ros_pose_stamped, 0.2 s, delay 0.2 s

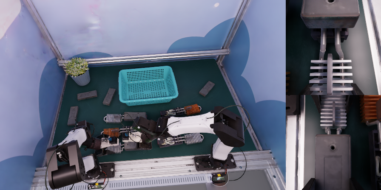R 105 83 77, 2 50 -86, 100 -2 1, 45. L 110 218 22, 0 -67 -75, -100 2 -1, 52. Camera -193 48 936, 57 -1 -82, -7 -100 -3
right_pose: {position: {x: 0.1054, y: 0.0832, z: 0.0768}, orientation: {x: -0.689, y: -0.676, z: -0.190, w: 0.178}}
right_gripper: {position: 0.0454}
left_pose: {position: {x: 0.1097, y: 0.2180, z: 0.0217}, orientation: {x: 0.652, y: -0.670, z: 0.254, w: 0.250}}
left_gripper: {position: 0.0522}

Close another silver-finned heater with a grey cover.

right_pose: {position: {x: 0.1090, y: 0.0839, z: 0.0756}, orientation: {x: -0.689, y: -0.676, z: -0.193, w: 0.176}}
right_gripper: {position: 0.0305}
left_pose: {position: {x: 0.1097, y: 0.2181, z: 0.0217}, orientation: {x: 0.651, y: -0.670, z: 0.254, w: 0.249}}
left_gripper: {position: 0.0357}
